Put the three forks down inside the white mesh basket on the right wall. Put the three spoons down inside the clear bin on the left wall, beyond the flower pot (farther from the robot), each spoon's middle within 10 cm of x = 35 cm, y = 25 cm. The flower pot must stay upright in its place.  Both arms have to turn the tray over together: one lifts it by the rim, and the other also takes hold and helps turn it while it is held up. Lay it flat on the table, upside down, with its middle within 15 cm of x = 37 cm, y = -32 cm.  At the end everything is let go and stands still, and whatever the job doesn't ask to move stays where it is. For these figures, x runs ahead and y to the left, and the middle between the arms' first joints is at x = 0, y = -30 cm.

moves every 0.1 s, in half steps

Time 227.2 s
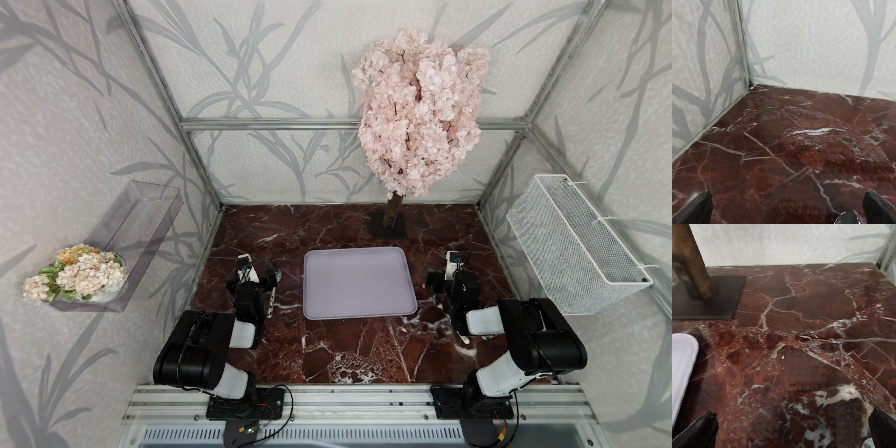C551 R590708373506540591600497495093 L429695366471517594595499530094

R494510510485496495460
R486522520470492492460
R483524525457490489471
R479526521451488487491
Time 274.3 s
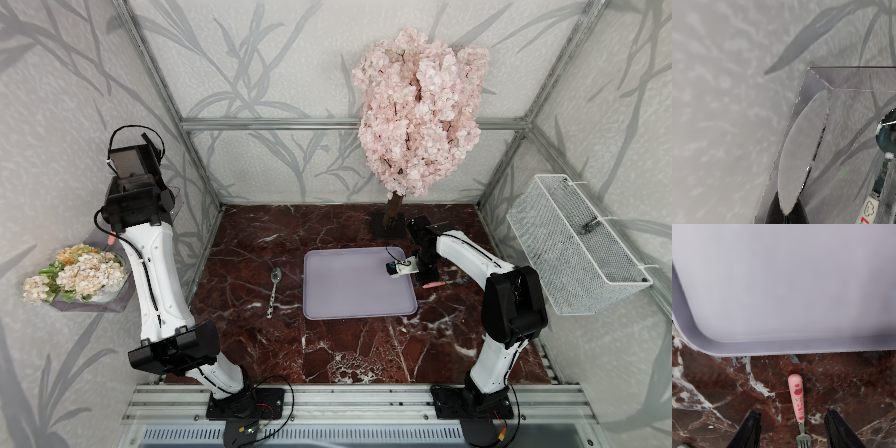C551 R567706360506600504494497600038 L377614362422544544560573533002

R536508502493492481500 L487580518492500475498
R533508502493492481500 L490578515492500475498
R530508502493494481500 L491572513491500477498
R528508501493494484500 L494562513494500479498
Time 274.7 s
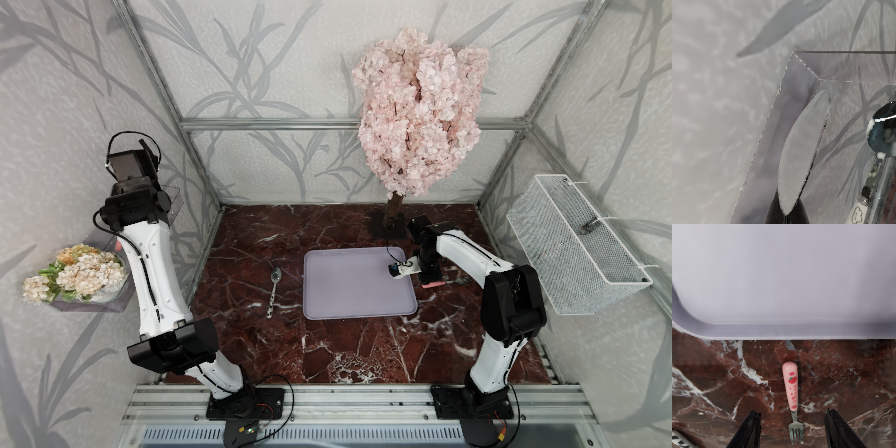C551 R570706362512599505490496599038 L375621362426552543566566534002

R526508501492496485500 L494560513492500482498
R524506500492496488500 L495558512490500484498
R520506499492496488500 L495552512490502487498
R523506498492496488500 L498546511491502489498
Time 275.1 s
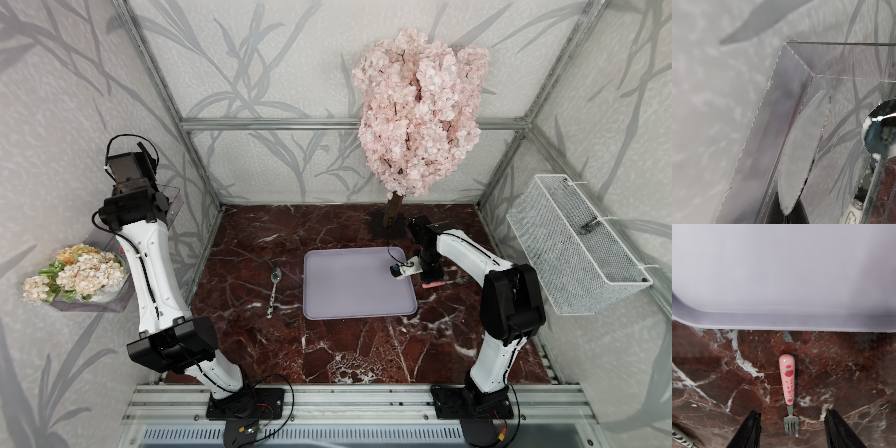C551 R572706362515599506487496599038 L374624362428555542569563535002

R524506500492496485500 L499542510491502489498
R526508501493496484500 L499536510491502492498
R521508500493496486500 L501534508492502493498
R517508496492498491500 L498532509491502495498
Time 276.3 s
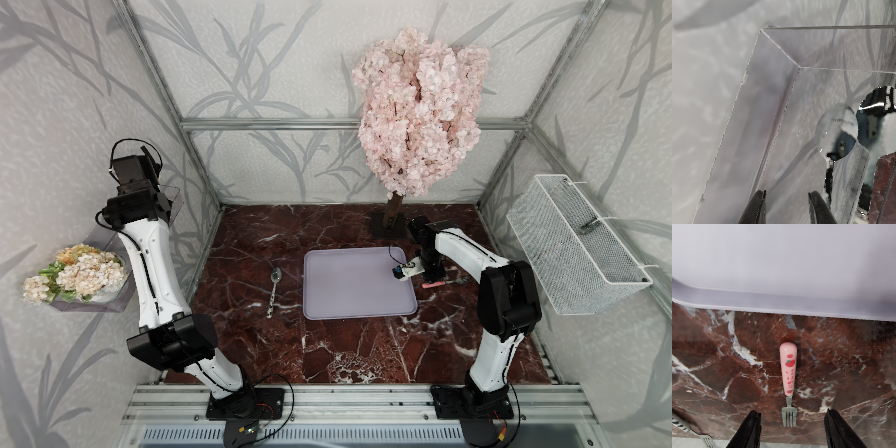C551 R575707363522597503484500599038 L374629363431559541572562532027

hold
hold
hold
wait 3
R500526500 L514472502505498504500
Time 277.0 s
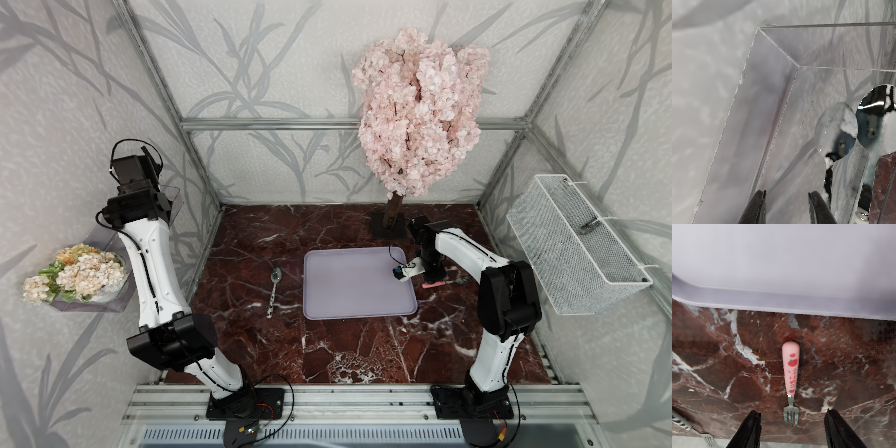C551 R575707363522597503484501599038 L374629363431560541572562532027

R501552498 L529450504508500509500
R501552498 L526456501508498509500
R501560498 L530472499505498507500
R499554504503498500500 L525486495
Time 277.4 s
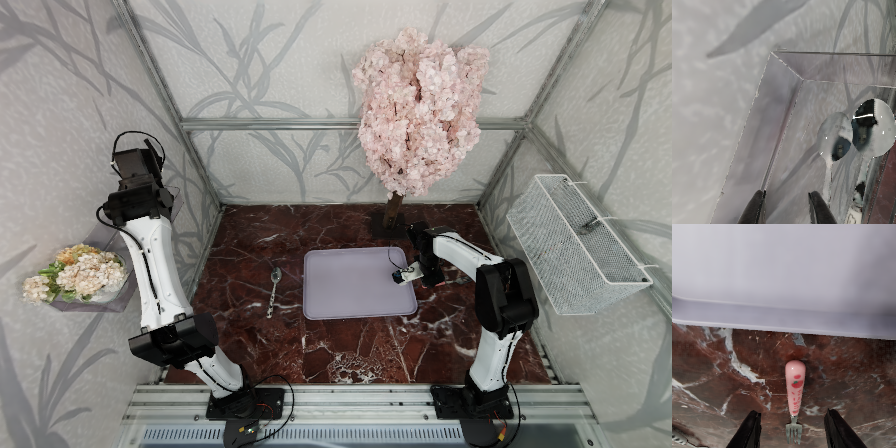C551 R576714362523597502484502599038 L377624364429556543570564532027

R500544503 L522486495
R500544500 L522482495503496503500
R500538503 L521488497
R499536502 L520492499
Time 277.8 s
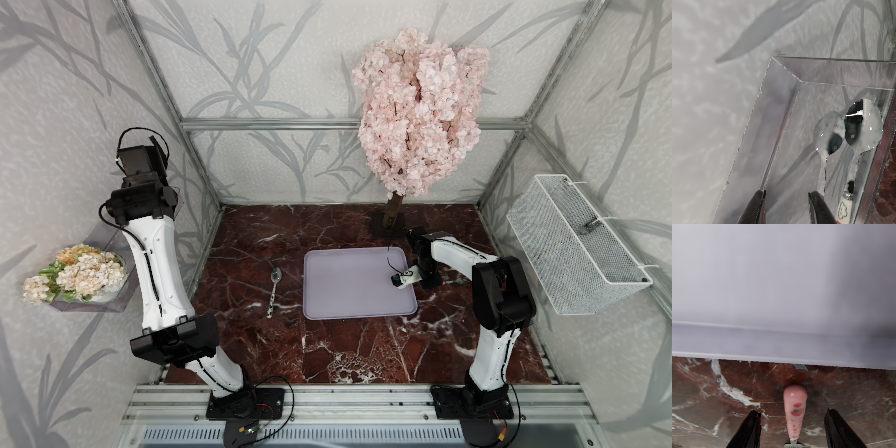C551 R576720362523597503484501599038 L380621364429555544569564533027

R500534500 L520494501
R500532500 L518496500
R500530497 L518496500500496503500
R501524496 L514496499
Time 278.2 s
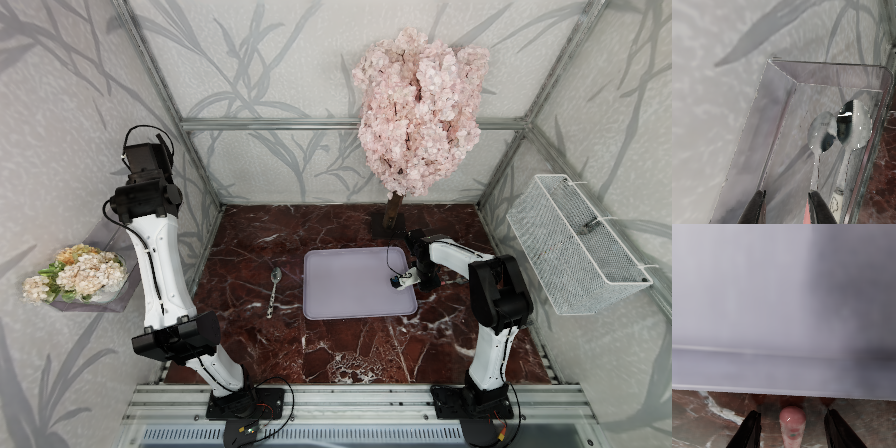C551 R576723363523597503484500599038 L382621364429555543569564532027

R501518496 L514494499
R501514496 L517492499503494503500
R501516496 L517492499503496503500
R501514496 L513494500
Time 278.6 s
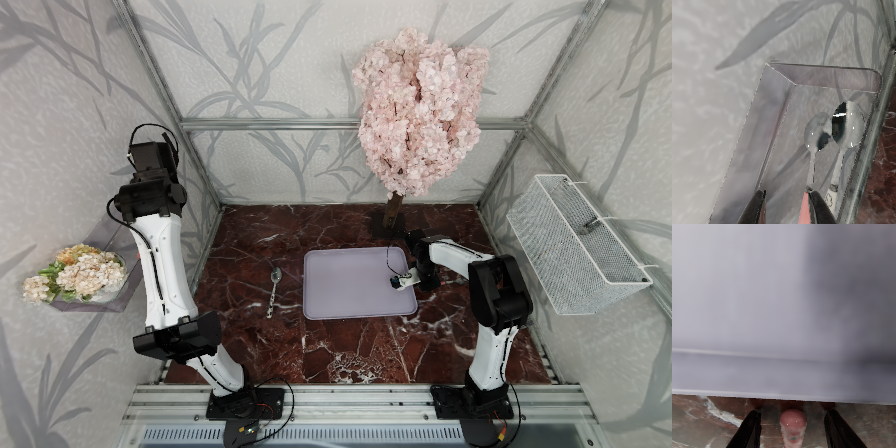C551 R576723363523597503484500599038 L384620365428554543569565533027

R501514496 L507496498
R501516496 L504496498
R501514496 L504498498
R501516496500498500461 L506498500
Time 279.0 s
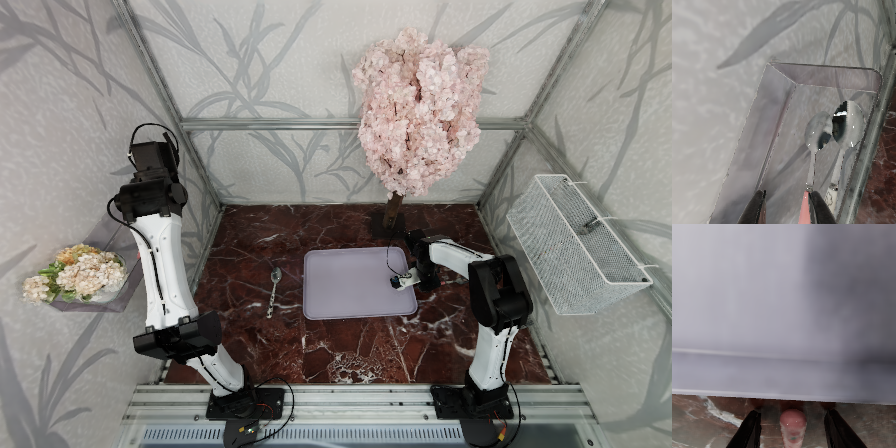C551 R576723363522597504484500599027 L384620364428554543568565533027

R501516496500498500461 L506498500
R502514491497498500484
R502514489496498499485
R502514489496498499485
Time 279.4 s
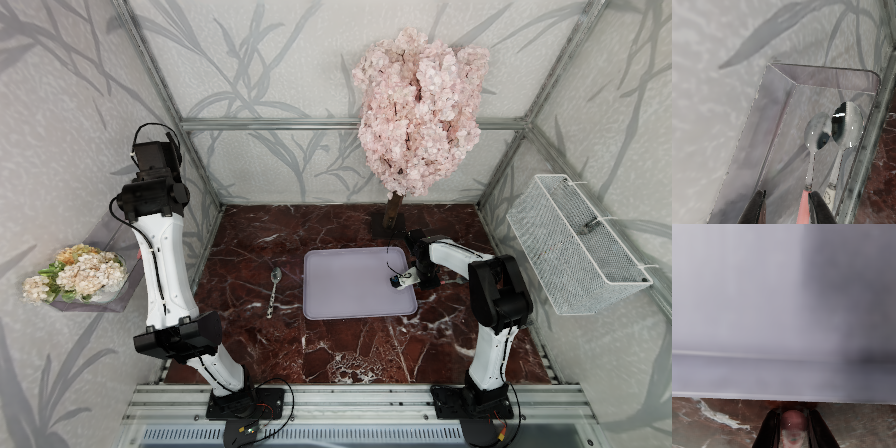C551 R576723363523597505484499599015 L385619365427553543568565535027

R502514489496498499485
R502514489
R502514489
R502514489
R502514489
R501514490
R502514489
R502514489
R502514489
R501488490499502502490 L523518504497504495530
R499462489502504501490 L549536508494508489530
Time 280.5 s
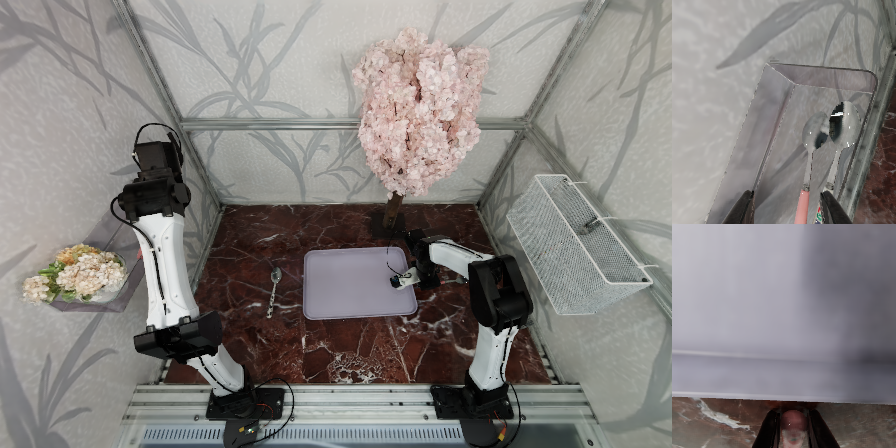C551 R576723363523597505483499599015 L387621365428555543569565533049

R499436489503506500490 L567552510492512485516
R498432490504506501490 L554538502496508486500
R496416499513510503490 L551534496497506485500
R492410503520514504490 L554536496499506483500
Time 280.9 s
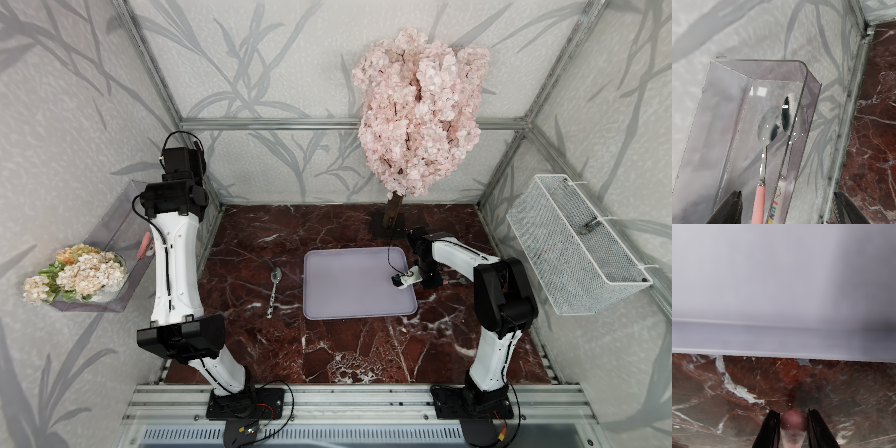C551 R576717361523597504486499599015 L396629367434561543574562526057

R492404503523516504490 L565550498494510479500
R493422505520514504490 L549540498496508483500
R493422505525518505490 L544544498494506482500
R493422502527522505490 L545550499493504481500
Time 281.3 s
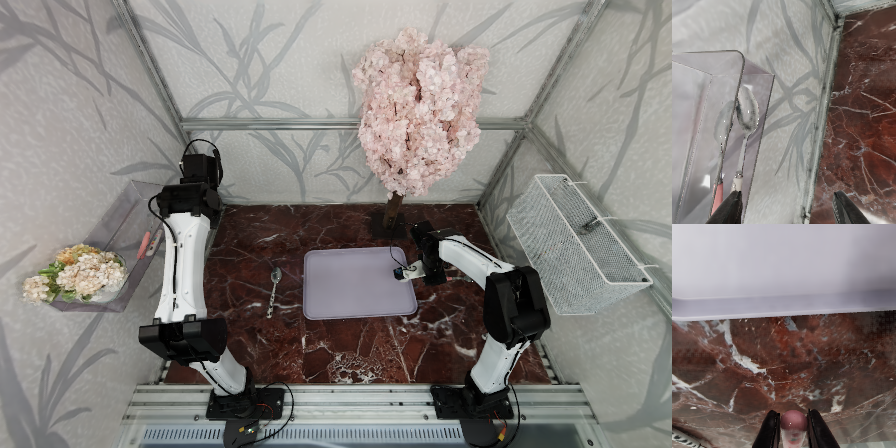C551 R577709361522597510495491599015 L404637368440568542580557519057

R493418502530524505490 L551556499491506479500
R495412503534526506490 L552566500490506478500
R499410502536528507490 L550574500488504477500
R500420503532526506490 L540562500490504478500
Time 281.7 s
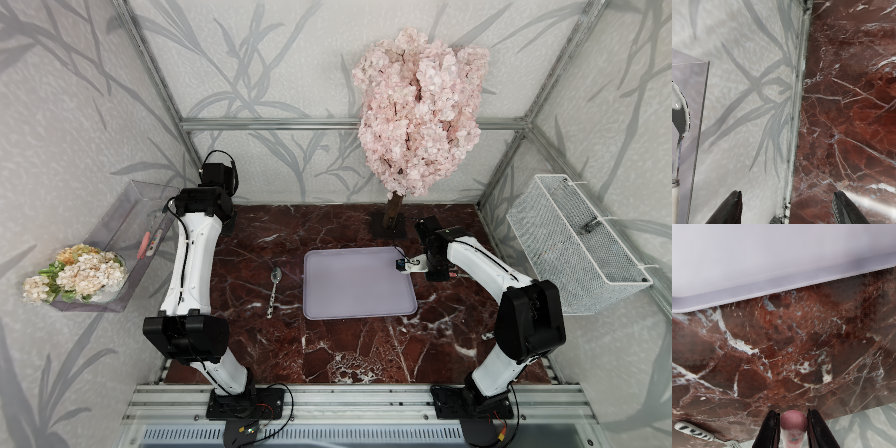C551 R577698362521596521507478597015 L411648369448577538585551512057

R506416502534528506490 L540560503490502478500
R509412505536530507490 L540566505488502477500
R506422505533526507490 L534562503489502480500
R511410509538528509490 L534574506484502479500
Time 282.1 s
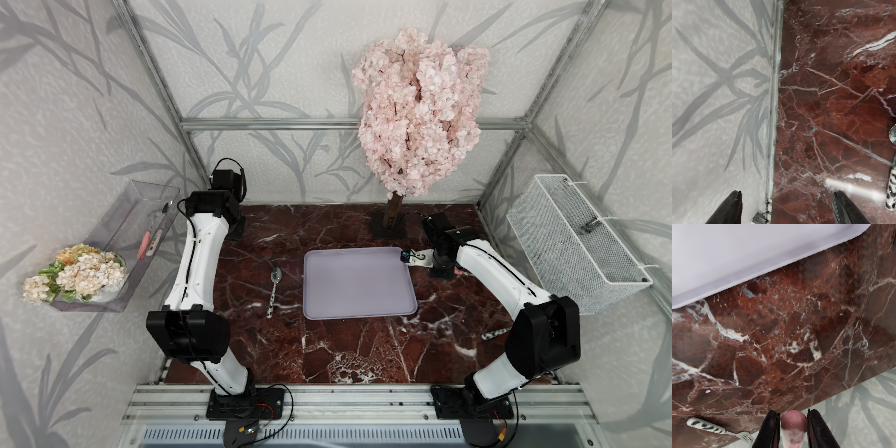C551 R579690361522593529520466592015 L416656369456583534589544509057

R516400512542532510490 L536580510484500476500
R522386514548536512490 L541588511482500474500
R525372517552538513490 L543590511482502474500
R520398514542530510490 L533564507487500481500
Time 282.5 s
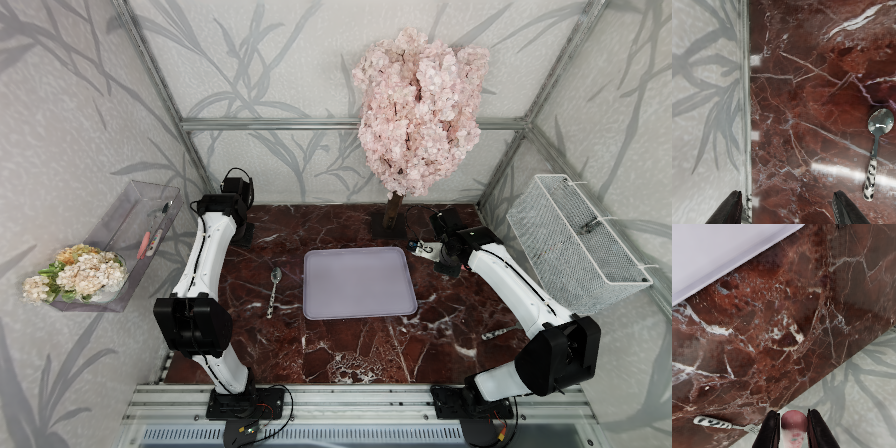C551 R581678362523588541534454582016 L421668369464590526593536505057

R524400515543530511490 L532556509490500481500
R528400511543532511490 L533558507490500481500
R522410511539526510490 L527550505490500484500
R525394511545528512490 L530556505487500484500
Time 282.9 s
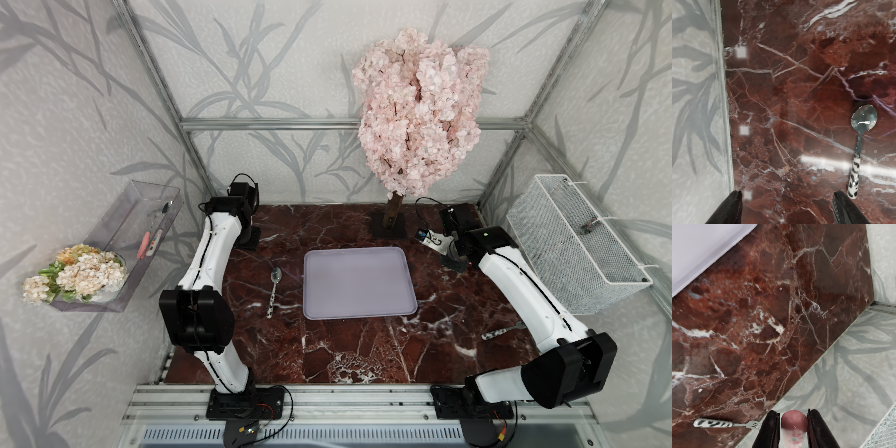C551 R584669362526584548545445571016 L425675370470593522595530503057

R528386511548532512490 L532556506487500484500
R523402510542526512490 L527548502490500487500
R526392509545528512490 L528552501489500485500
R529386506549530513490 L528552501489500485500
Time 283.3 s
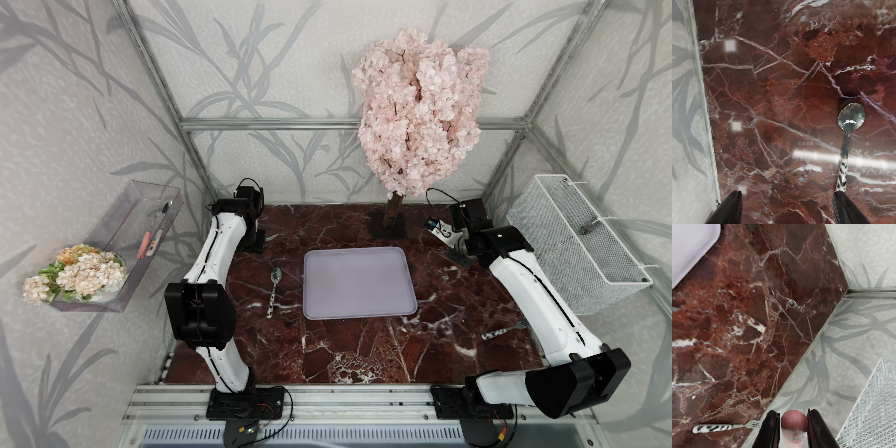C551 R588660363529578556554438557016 L429681370475595518597525502057

R525398508545526512490 L524542502490500487500
R526388504549528513490 L526548501489500485500
R527380505552528516490 L527548499489500485500
R523392507548524512490 L524542497489500488500
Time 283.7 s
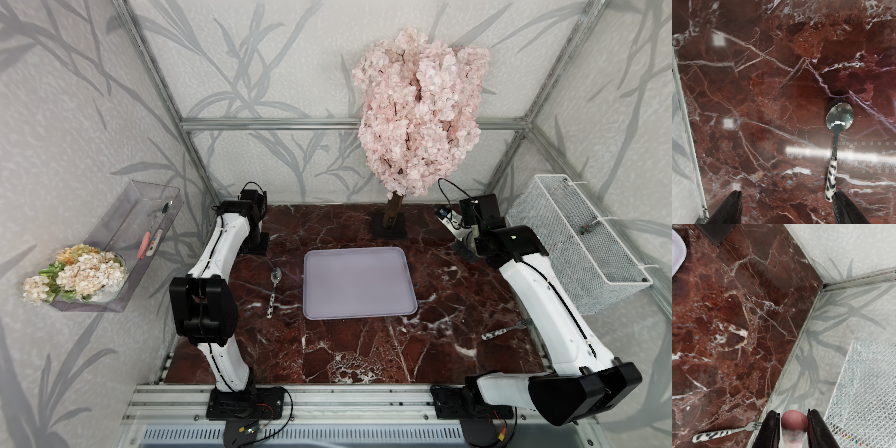C551 R591650363533571563562434542016 L432686370480597515598520501057

R526382504552526513490 L525544498489500488500
R528376501555528516490 L525546498488500487500
R524388502551524515490 L521540497489500488500
R527378499555526516490 L522542495489500488500
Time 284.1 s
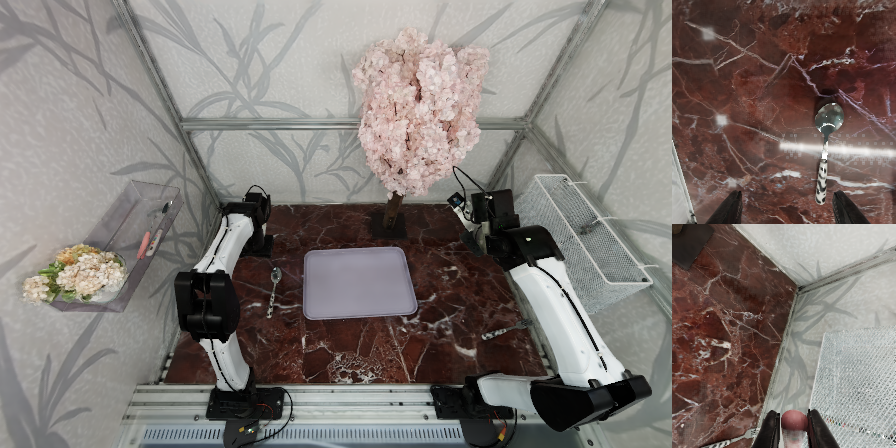C551 R594641363537563569569432526016 L434690371484598512599516501057

R530372496557528517490 L524544494489500488500
R525384498551524515490 L521538494491500489500
R528376495557526517490 L520540496489500488500
R529372491558528518490 L522540495489500488500
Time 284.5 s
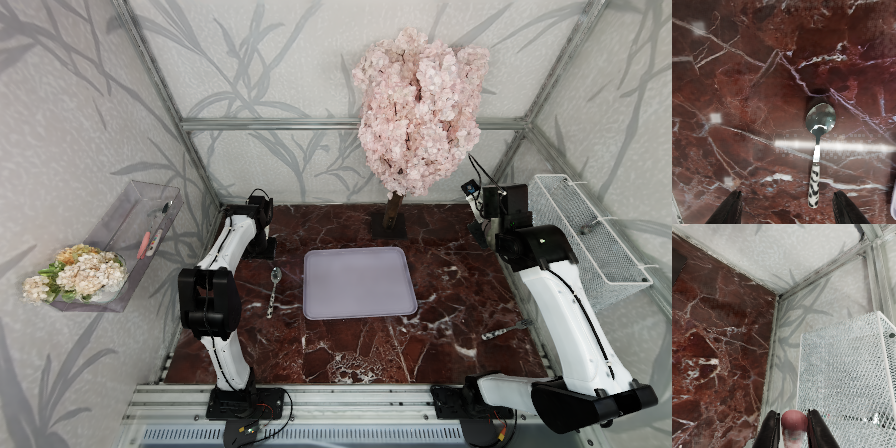C551 R597631363541554573574433509016 L436694371487599510599513500057

R525388490552524516490 L518534494489500491500
R529376488558526518490 L519538493488500490500
R533374486560528520490 L519540493488500490500
R538360483565532522490 L521542491486500488500
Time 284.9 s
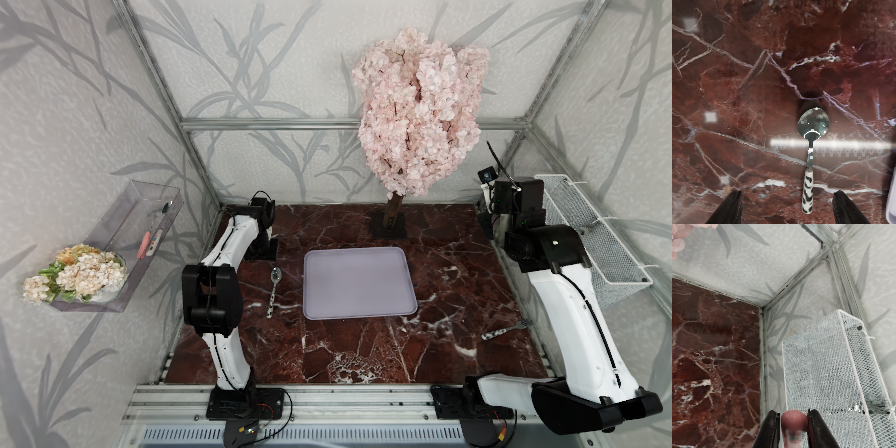C551 R600620363546545577577437490016 L438698371490599507600510500057

R541352480570534523490 L522544490486500488500
R542360478570536523490 L521542491488500487500
R544368477567536523490 L521540491488500487500
R546376477567536523490 L521540491489500488500
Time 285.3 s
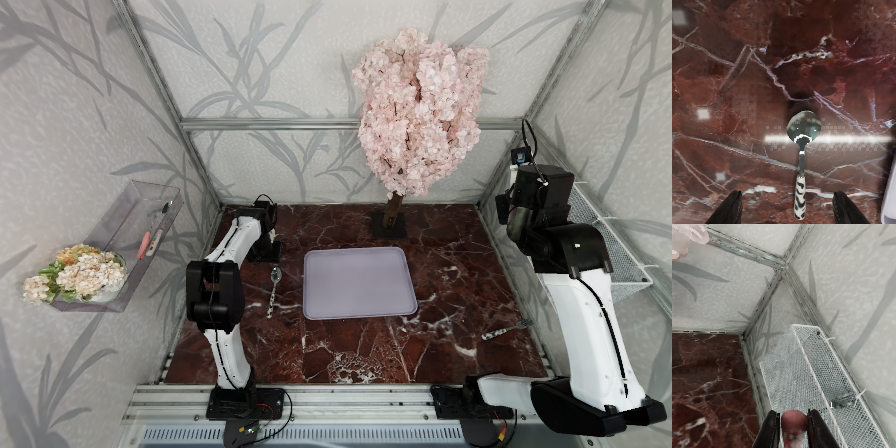C551 R605605361555530578578449465016 L440702371494600504600506499057

R549378474567536523490 L521538491488500490500
R553382466567538523490 L519538490488500490500
R554384462567538523490 L519536490488500490500
R555390458567540520490 L513528490489500491500
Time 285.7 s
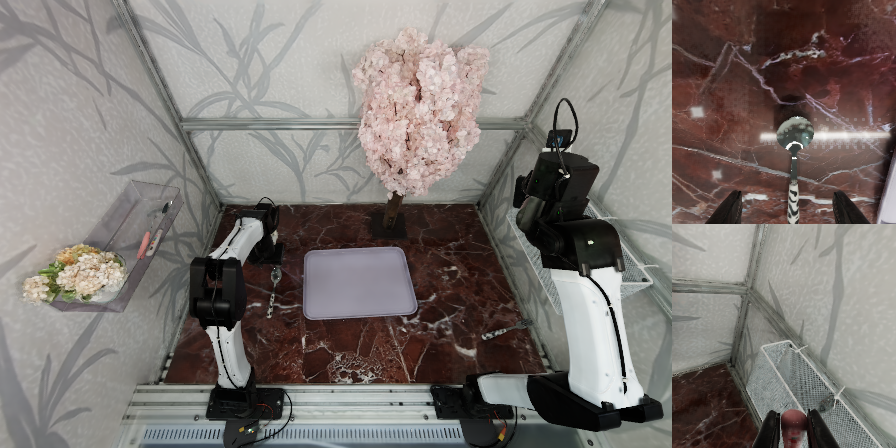C551 R613594359566518573574465442016 L442706371497600502600503499057

R557396452567540520490 L512522489491500492500
R558400447565540519490 L509518489492500493500
R561404444565540519490 L506516490494500495500
R565412437562542517490 L508514488493500496500
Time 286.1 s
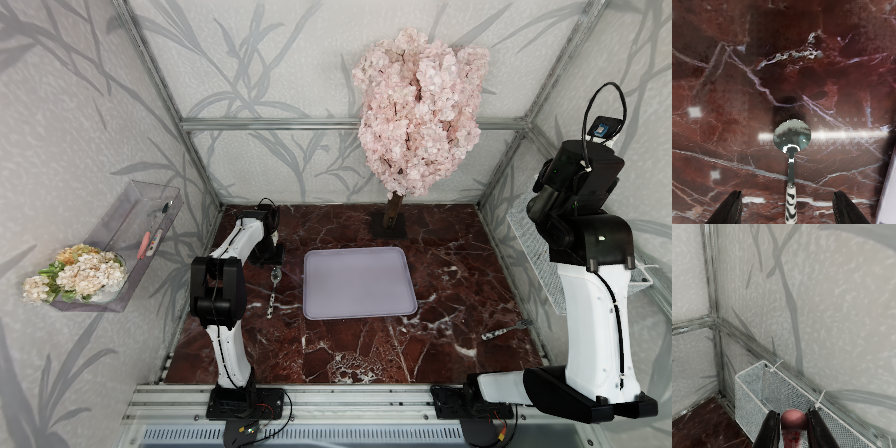C551 R621585354578509562562484424016 L443707371498600501600502499057

R567422431558542513490 L506512490493500496500
R574436426547542509490 L505510491493500496500
R576444423542542507490 L503510490494500498500
R553452438534530503490 L502504491
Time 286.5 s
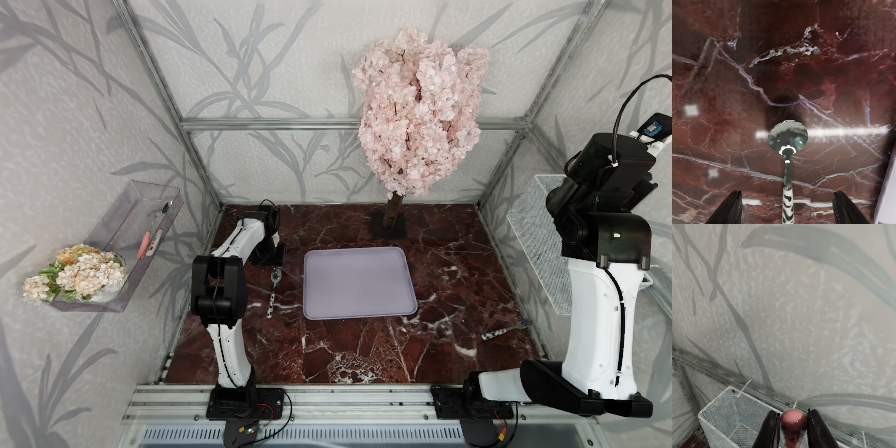C551 R634580346590505544544496410015 L444708370500600499600500499057

R547476448527524505490 L501500493
R549496452522522508490 L498498496
R548524462517518514490
R539550476513512519490
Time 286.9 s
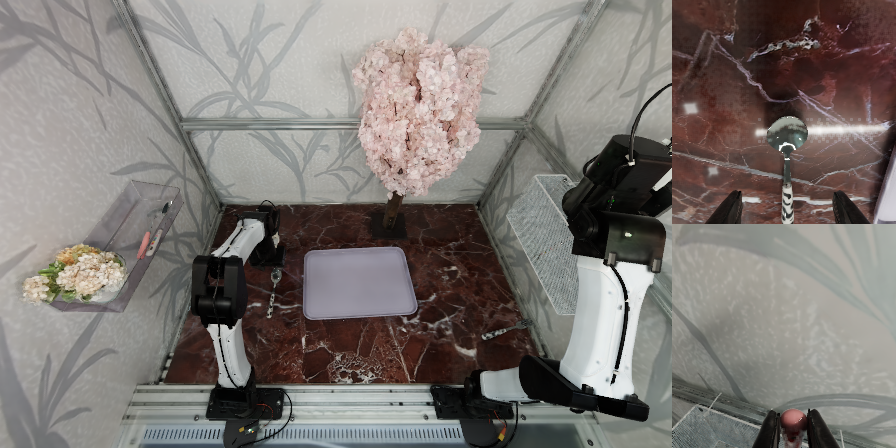C551 R643584341595508531531501405015 L444708370500600498600500499057

R522548490511502518490
R514552493510498519490
R509548492514496520490
R507552492514496520490
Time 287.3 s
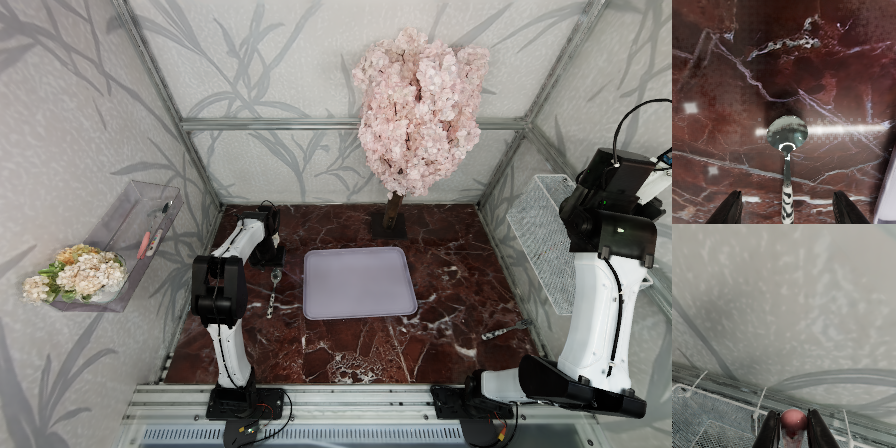C551 R647597342594520529530498405016 L444708370500600498600500499057

R507558495515496523490
R508558497515496523490
R508552499516496521490
R507550501514496520490
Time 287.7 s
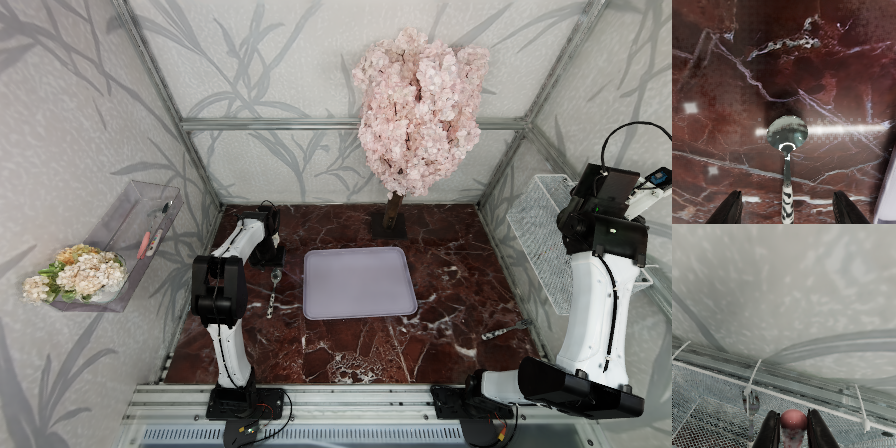C551 R650612343590534528530498405016 L444708370500600498600500499057

R504542501516496519490
R503528500517498514490
R501516498518498513490
R500506500519498508490
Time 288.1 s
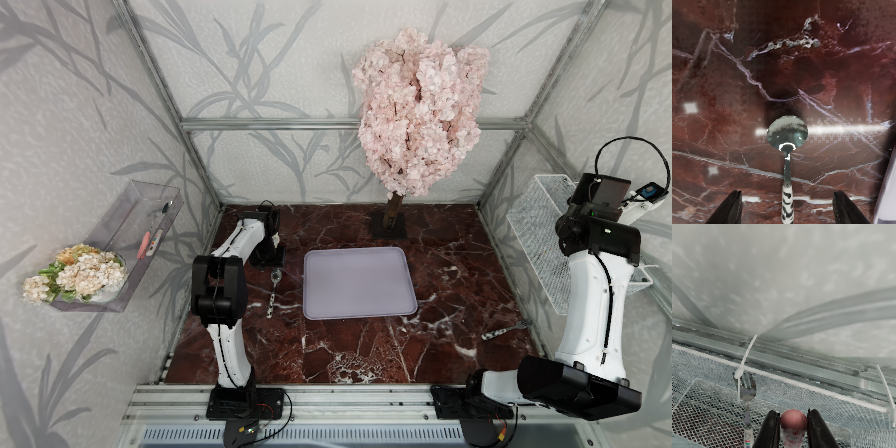C551 R652622344586544527531499405016 L444708370500600498600500499057

R501502498518498507490
R498494499517500504490
R498486499517500502490
R497486500517498502490
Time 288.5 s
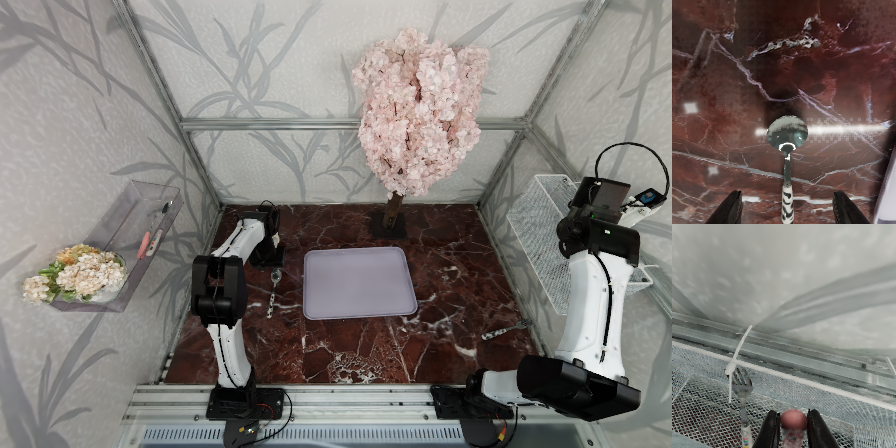C551 R653626344584547527530500405016 L444708370500600498600500499057

R497492503516498503490
R497492503516498503490
R496490505516498503490
R495492506516498503490
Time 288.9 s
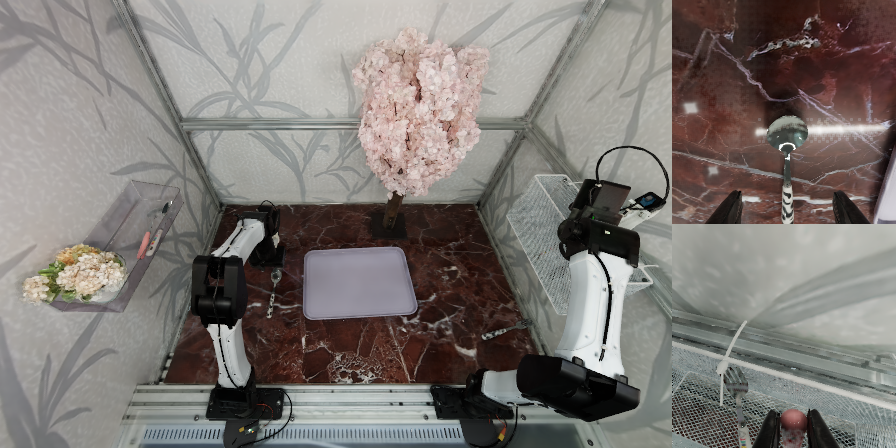C551 R654628344583549526530501405016 L444708370500600498600500499057

R493488505516498500490
R493486505516496500490
R493484505514496499490
R493484505513496500490
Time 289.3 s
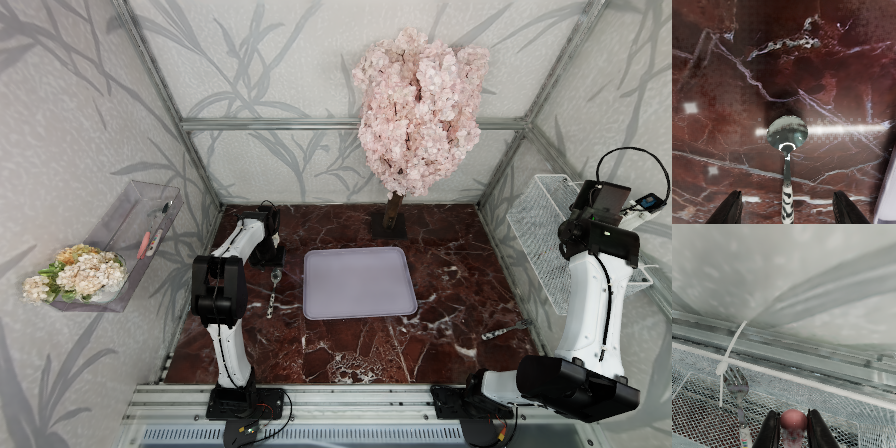C551 R654628344583549527530502405016 L444708370500600498600500499057

R493484505511496499517
R493484505511498499517
R493486502511498499515
R497486497508500499500
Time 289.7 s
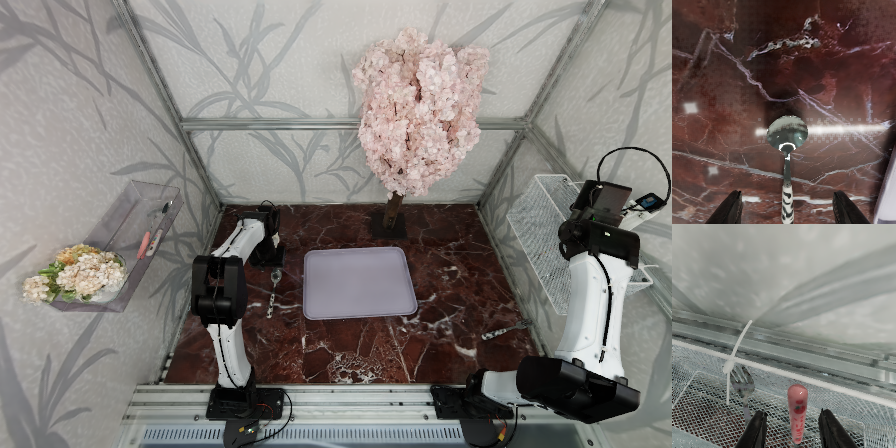C551 R653628345582549530531505405031 L444708370500600498600500499057

R498486496507502498500
R500488497
R500490500
R503490497
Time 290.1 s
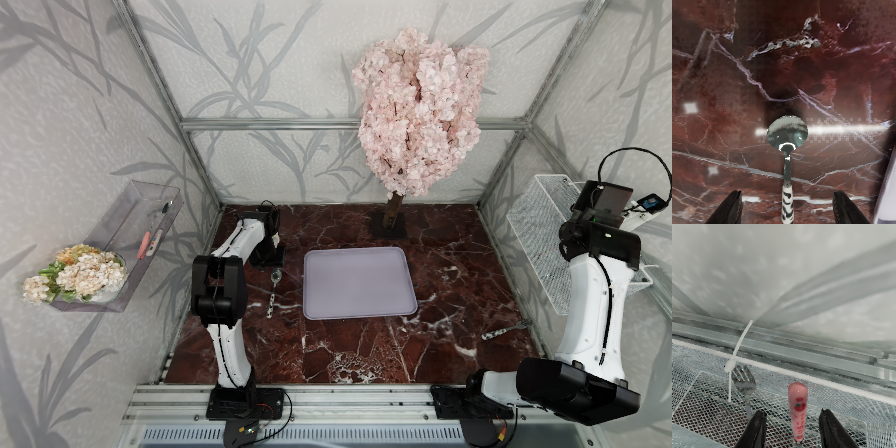C551 R653628344582549530531507405031 L444708370500600498600500499057

R503490497
R503490497
R503490497
R503492497
R501492498
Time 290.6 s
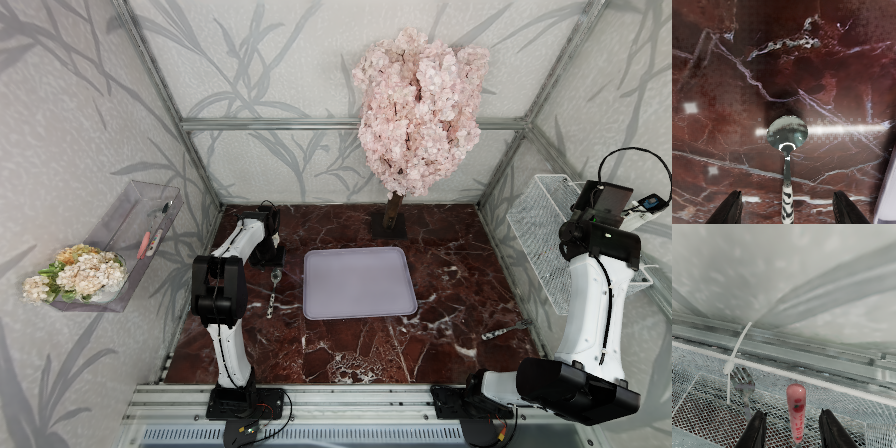C551 R653627344582548530530507405031 L444708370500600498600500499057

R501492498
R500494500
hold
hold
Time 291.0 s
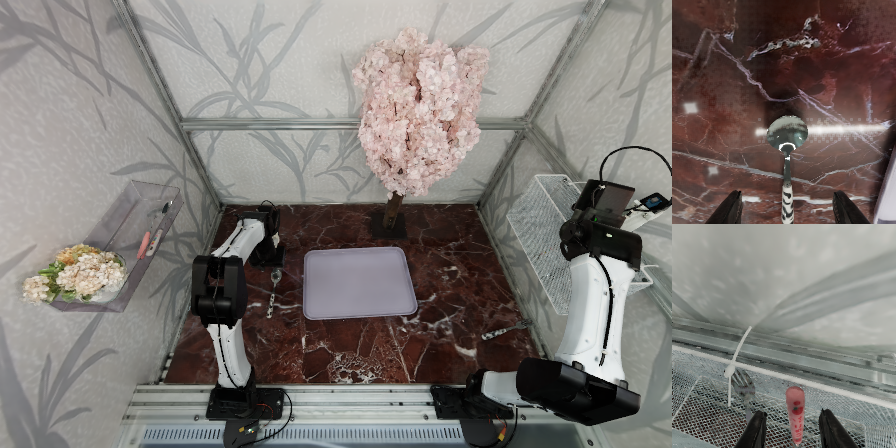C551 R653626344583547530530508405031 L444708370500600498600500499057

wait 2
R487480497501498496500 L500524503
R475458492503498490500 L502546504
R474458491503498490500 L500548503
R473472485500500494500 L500558500
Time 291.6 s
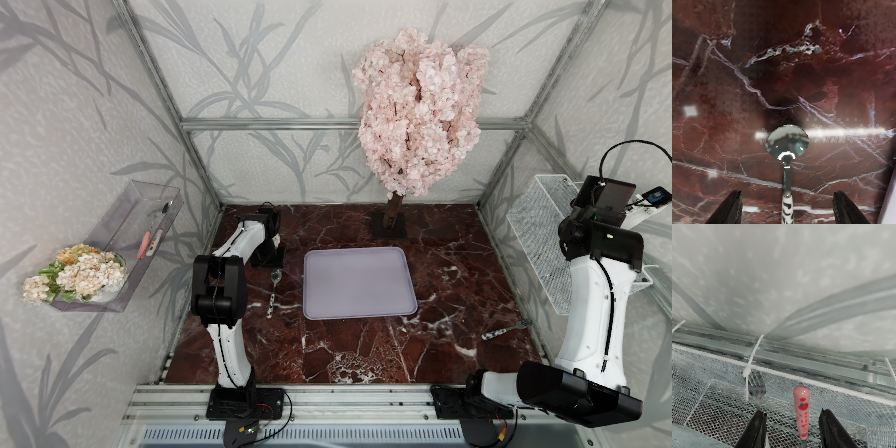C551 R650620344585542533531510406031 L444711370500600500600500499057

R477490483 L500562500
R482502490493502499500 L500560497
R482506490494500500500 L500560494493500499500
R482506490494500500500 L500554497
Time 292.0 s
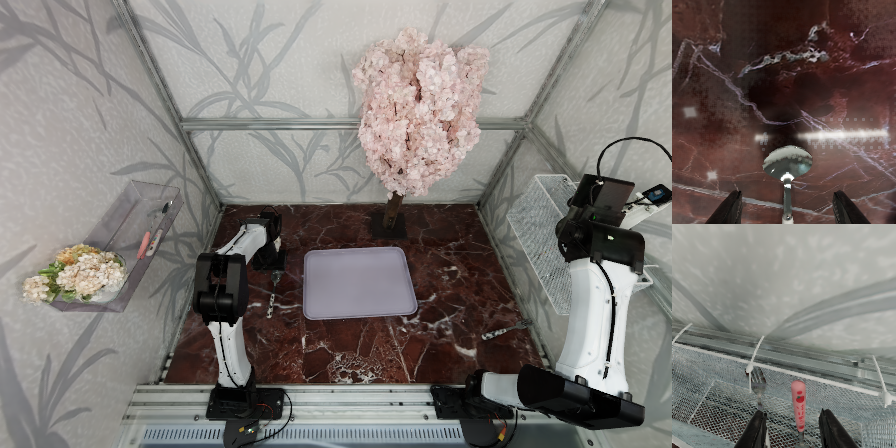C551 R648618342585541532531510405031 L444716371500600500600500499057

R482504490 L501550496
R484504491494500500500 L501550490
R485504493494502500500 L501548490
R484504491 L501546490
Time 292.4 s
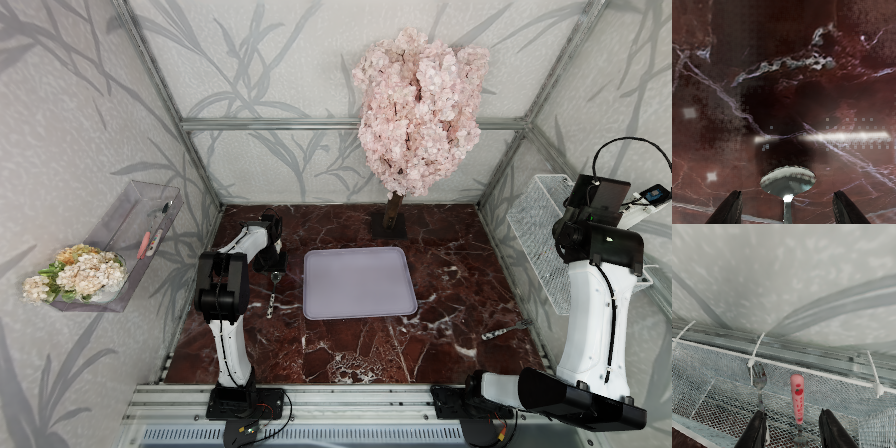C551 R645617342586540532531510405031 L444719372500600501600500499057

R487504494 L501540490
R487504491 L499536489494500500500
R487504491 L500532487494500500500
R485504493 L500528487494500500500
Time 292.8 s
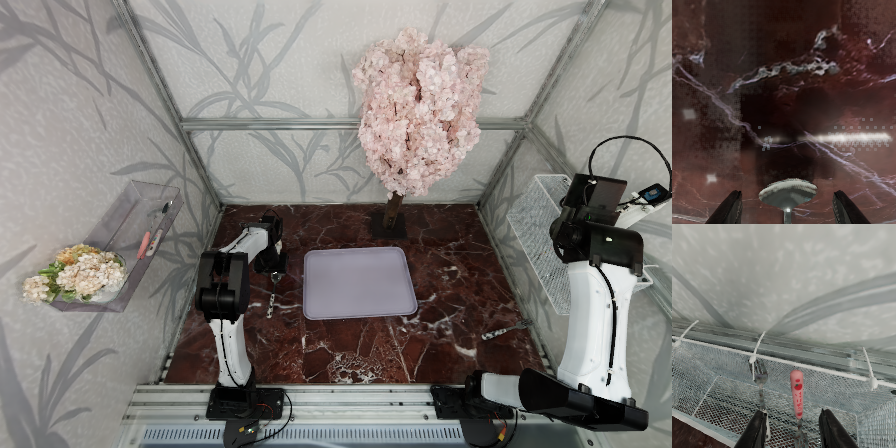C551 R644616341586540532531510405031 L444721372500600501600500499057

R490506494 L500526487492500501500
R494510495 L499526486492500501500
R497512497493500502500 L498524487493500499500
R496512499493498502500 L499516489
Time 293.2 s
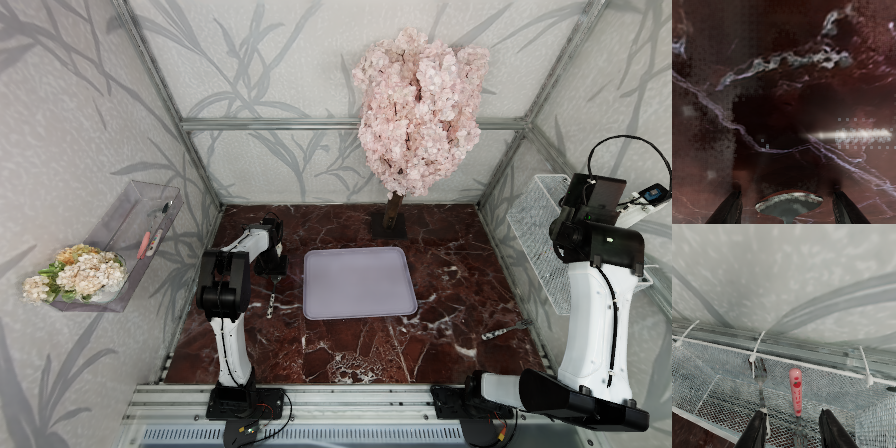C551 R643615340586540532531510405031 L444723371500600499600500499057

R496512499494498500500 L500506497497500500460
R496512499494498500500 L501504498499500502460
R497512500 L500504497499500502461
R499512502493500502500 L500504497498500499464
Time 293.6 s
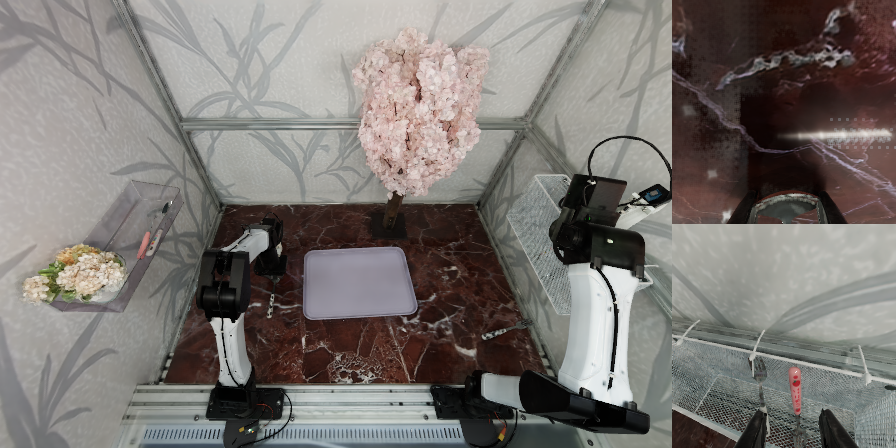C551 R643615340586540532531510405031 L444723371500600499600500499037

R500512503493500502500 L500504497498500499464
R500510503 L500504497498500499464
R500506506 L503504497
R502504507 L503504497
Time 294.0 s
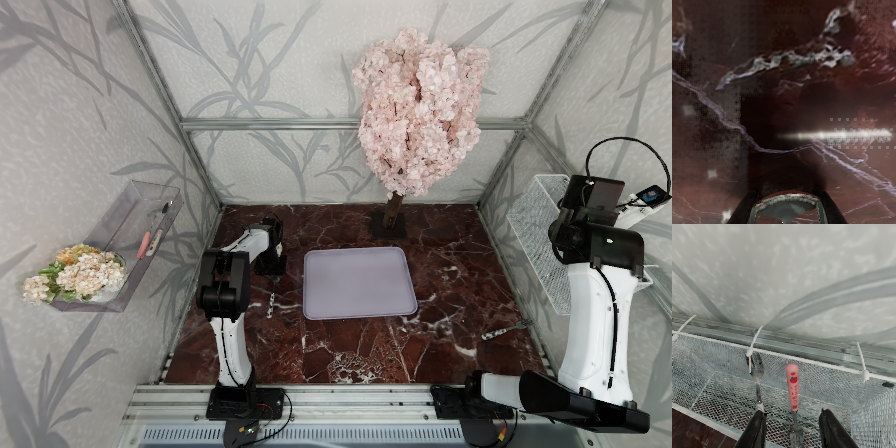C551 R642616340586541531531508405031 L444723371500600499600500499037

R500504506 L503504497
L501504498
L501504498
L501504498
L503504497
L503504497
L503504497
L501504498
R490498499495490496507 L498474499500502503490
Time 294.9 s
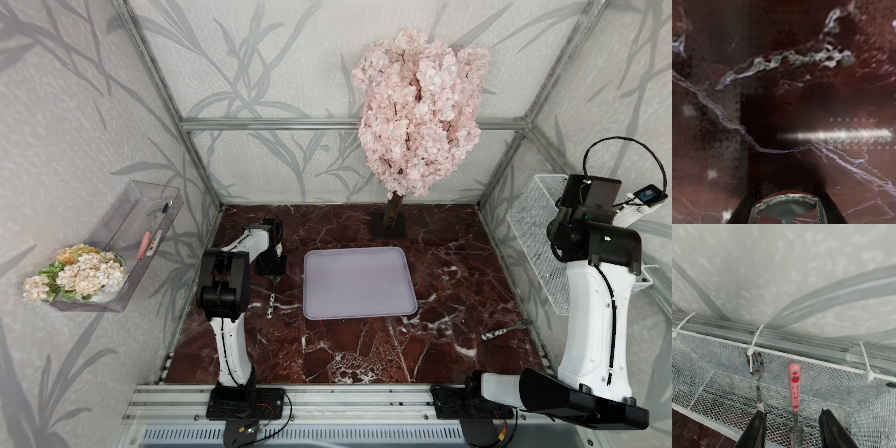C551 R642617340586541531531507405033 L444723371500600499600500499037

R479500500488482495507 L496444502503502505490
R473500501484474494500 L493418502505504507490
R467502501481470492500 L484392513512506513490
R466506505477466490500 L477370520520508520490
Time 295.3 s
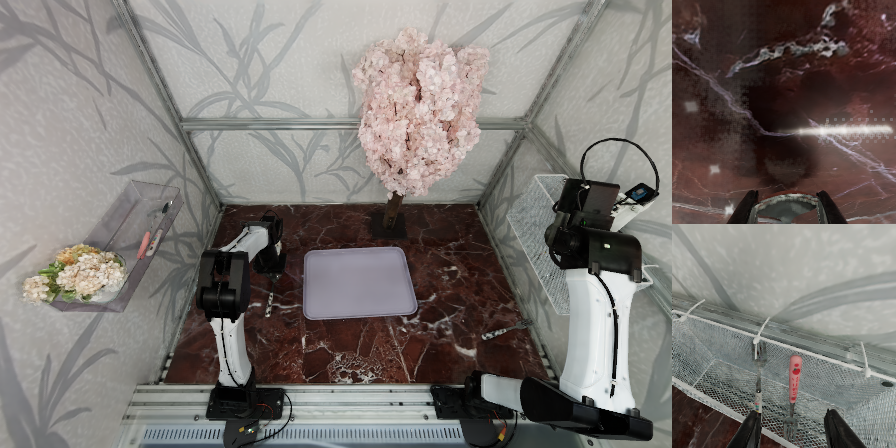C551 R639617339584541536540499408038 L443719370498600497600502498037

R465508510477466493500 L475366520523510522490
R468510512475466492500 L470362519526512528490
R467514514475464492500 L466366515526514531490
R467518511475466492500 L464374514525514532490
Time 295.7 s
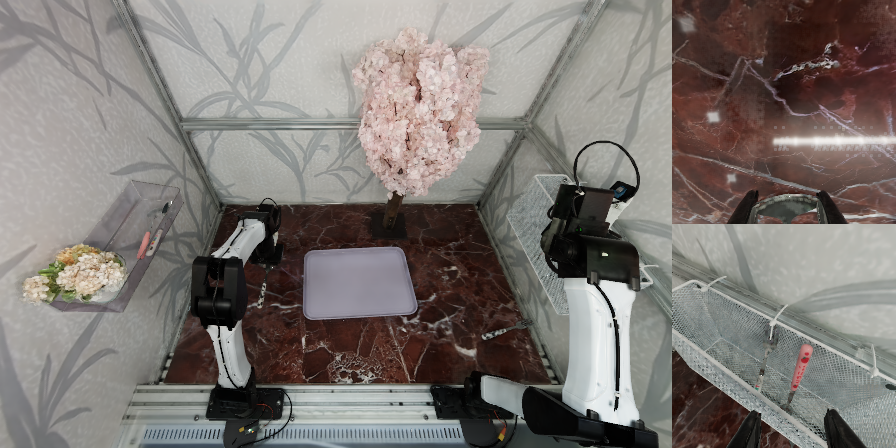C551 R634618340580543543553486416038 L439706373488599506599512494037

R467516511477466490500 L460370513528512535490
R468518512477466490500 L459364514530512536490
R470520514477466490500 L459364514530512536490
R470522514475466492500 L456358515531512537490
